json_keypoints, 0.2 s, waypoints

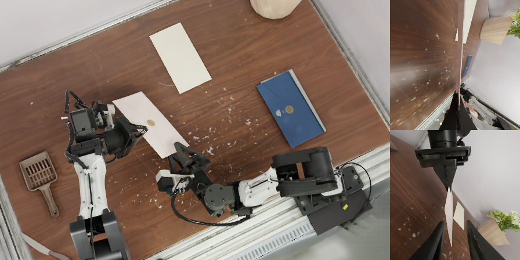R 262 56 141, 98 20 -9, 19 -59 78, 40. L 356 110 138, 11 -81 -57, 21 -54 81, 2. Camera -50 149 1398, 26 -13 -96, -43 -90 0
{"right": {"points": [144.7, 32.2, 151.8, 256.0, 73.8, 117.4, 267.6, 38.3, 164.4]}, "left": {"points": [342.8, 207.1, 206.8, 358.1, 103.6, 147.0, 353.4, 115.4, 129.4]}}

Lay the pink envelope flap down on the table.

{"right": {"points": [156.2, 35.6, 142.0, 267.9, 74.5, 110.7, 277.7, 47.8, 149.2]}, "left": {"points": [342.8, 207.1, 206.8, 357.9, 104.1, 146.3, 353.6, 114.9, 130.1]}}
